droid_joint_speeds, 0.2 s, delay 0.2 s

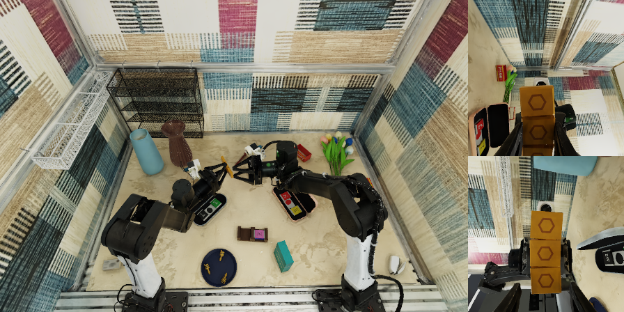R joints 25 116 70 34 -67 76, 377 43 189, -4 100 -8, 5 -7 -100, 50. L joints -20 102 33 76 26 -93, 395 88 187, 70 -71 9, -5 7 100, 31. Camera -108 54 875, 63 0 -77, -1 -100 -1

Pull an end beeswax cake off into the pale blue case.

[0.03, 0.06, 0.08, 0.00, -0.03, 0.02, 0.46, 0.00, 0.00, 0.00, 0.00, 0.00, 0.00, 1.00]
